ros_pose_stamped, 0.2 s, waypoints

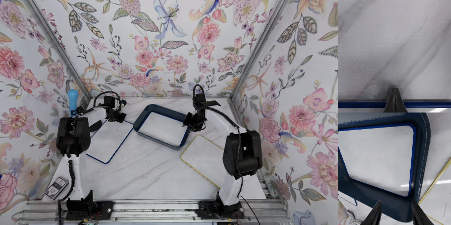R 388 -166 121, 17 37 -91, -39 -82 -41, 41. L 538 260 14, 46 -20 -86, -40 -91 0, 0. Camera -62 -58 794, 64 -1 -77, -1 -100 0
right_pose: {position: {x: 0.3876, y: -0.1657, z: 0.1206}, orientation: {x: -0.954, y: 0.214, z: -0.042, w: 0.205}}
right_gripper: {position: 0.0408}
left_pose: {position: {x: 0.5380, y: 0.2601, z: 0.0142}, orientation: {x: 0.944, y: -0.199, z: 0.256, w: 0.054}}
left_gripper: {position: 0.0000}

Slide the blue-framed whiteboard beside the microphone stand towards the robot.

right_gripper: {position: 0.0407}
left_pose: {position: {x: 0.4848, y: 0.2818, z: 0.0105}, orientation: {x: 0.959, y: -0.194, z: 0.204, w: 0.041}}
